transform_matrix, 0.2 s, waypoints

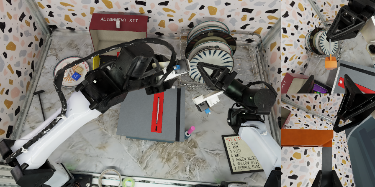R 354 -143 358, 44 86 25, -46 -2 89, 16. L 320 -48 373, 52 -71 -48, -84 -32 -44, 48. Camera -7 22 887, 43 2 -90, 8 -100 1
right matrix: -0.772 -0.455 0.443 0.354 0.509 -0.024 0.861 -0.143 -0.381 0.890 0.250 0.358; gripper: 0.016
left matrix: -0.153 -0.839 0.522 0.320 -0.630 -0.324 -0.705 -0.048 0.761 -0.437 -0.479 0.373; gripper: 0.048

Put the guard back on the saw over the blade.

right matrix: -0.767 -0.451 0.456 0.356 0.522 -0.025 0.853 -0.145 -0.374 0.892 0.254 0.359; gripper: 0.000
left matrix: -0.153 -0.839 0.522 0.320 -0.631 -0.323 -0.705 -0.048 0.761 -0.437 -0.480 0.373
